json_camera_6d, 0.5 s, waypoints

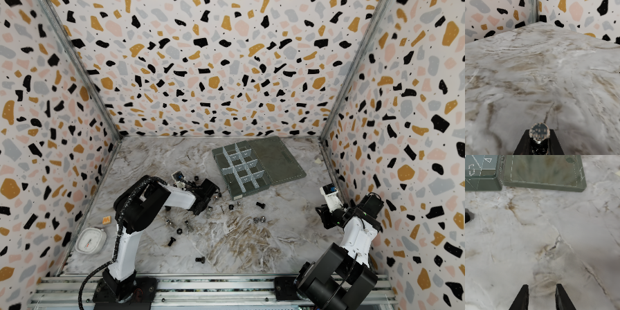R 338 205 829, -25 -7 97, 94 -26 23, 25. L -251 136 977, -68 -33 65, 71 -53 46, 15. Camera 883, 1 -65 -76
{"right": {"position": [0.338, 0.205, 0.829], "rotation": [-0.236, -0.963, -0.129, 0.939, -0.260, 0.227], "gripper": 0.025}, "left": {"position": [-0.251, 0.136, 0.977], "rotation": [-0.193, -0.777, -0.599, 0.707, -0.533, 0.464], "gripper": 0.015}}

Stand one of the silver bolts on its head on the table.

{"right": {"position": [0.338, 0.204, 0.829], "rotation": [-0.237, -0.963, -0.130, 0.938, -0.261, 0.226], "gripper": 0.025}, "left": {"position": [-0.258, 0.138, 0.986], "rotation": [-0.170, -0.767, -0.619, 0.702, -0.535, 0.470], "gripper": 0.000}}
